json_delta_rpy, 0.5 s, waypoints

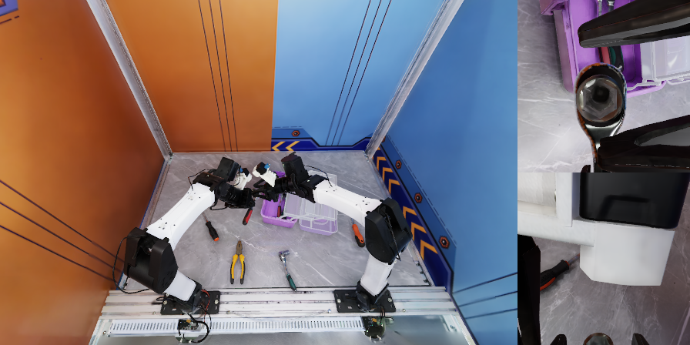R 346 75 203, 16 88 -46, 97 -22 -7, 39. L 294 93 182, 18 -56 -81, -30 -81 50, 12. Camera -142 63 873, 65 0 -76, -1 -100 -1

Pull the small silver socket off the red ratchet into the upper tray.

{"right": {"rotation": {"roll": -0.1, "pitch": 0.1, "yaw": 0.1}, "grip": 0.00}, "left": {"rotation": {"roll": 0.0, "pitch": 0.0, "yaw": -0.3}, "grip": 0.00}}
